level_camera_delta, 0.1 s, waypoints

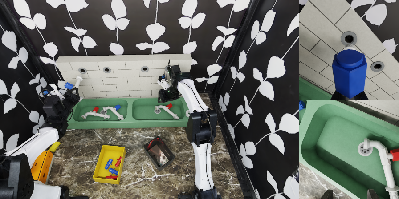R 75 707 631, -39 88 25, 85 25 47, 44. L -379 594 591, 3 8 100, 69 -73 4, 21. Camera 889, 0 74 67, 100 0 0

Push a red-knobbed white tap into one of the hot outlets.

R526530505497491489501 L497498532499501497479
